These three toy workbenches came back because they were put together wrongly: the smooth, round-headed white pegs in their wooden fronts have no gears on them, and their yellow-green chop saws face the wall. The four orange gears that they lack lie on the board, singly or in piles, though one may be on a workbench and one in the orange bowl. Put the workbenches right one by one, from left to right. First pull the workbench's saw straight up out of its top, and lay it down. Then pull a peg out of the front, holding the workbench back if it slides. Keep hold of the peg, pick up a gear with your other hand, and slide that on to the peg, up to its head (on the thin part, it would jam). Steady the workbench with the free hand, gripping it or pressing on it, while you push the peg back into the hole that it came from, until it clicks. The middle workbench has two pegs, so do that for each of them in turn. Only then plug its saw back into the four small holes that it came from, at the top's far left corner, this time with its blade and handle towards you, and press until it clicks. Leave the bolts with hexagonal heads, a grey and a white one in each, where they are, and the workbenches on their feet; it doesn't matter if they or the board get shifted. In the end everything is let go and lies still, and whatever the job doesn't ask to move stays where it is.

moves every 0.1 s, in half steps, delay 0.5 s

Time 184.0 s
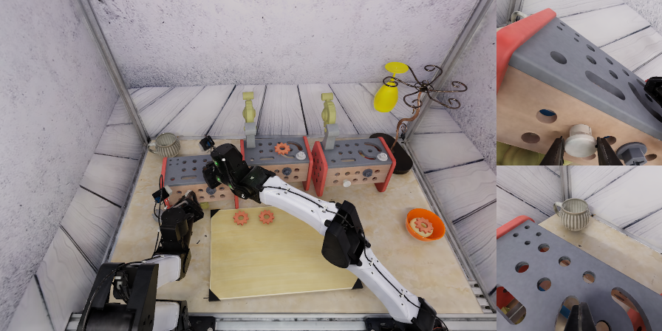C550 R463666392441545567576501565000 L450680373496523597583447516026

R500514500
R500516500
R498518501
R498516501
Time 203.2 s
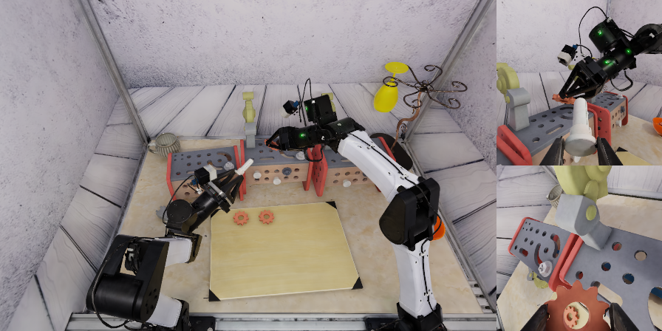C550 R516651400423555532563562546049 L492647368571475566566491426026

R487482475486490515490 L516500508
R490486487494492509490 L511502502
R493492490498494507490 L509502498
R494492492501494504490 L508502497
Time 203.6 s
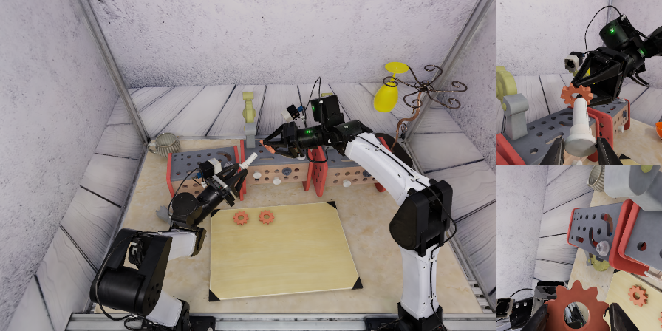C550 R512642389408538513540589521049 L495645372571475566566491426026

R494494492501494504490 L509502496
R496494491502494503490 L509502496
R495494494 L508502497
R496496495 L506502498
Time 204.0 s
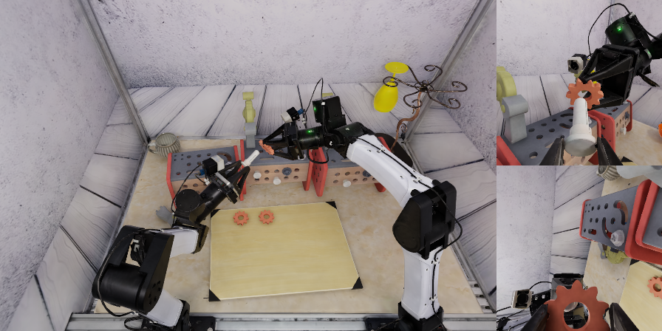C550 R511639386406533508534593514049 L497645374570475567567490426026

R498498497
hold
hold
hold
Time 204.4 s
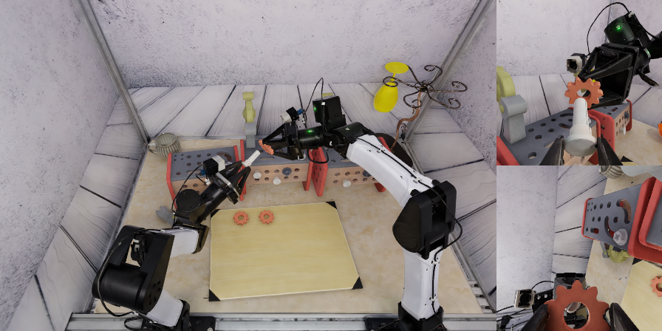C550 R511639386406532507533593514050 L497645373570475567567491426026

hold
L500498503498502501490
L500498503500504503490
L504494505498508507490
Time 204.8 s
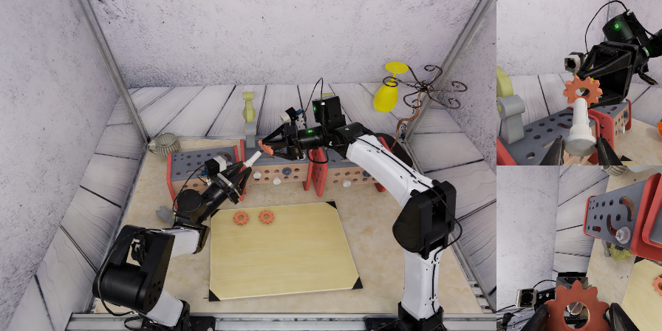C550 R510639385405531506532594514050 L498645373571476566566491426026

L505492504498514511490
L504494502498514511490
L500494500499512508490
L498496494499508506490
L500494493501506504490
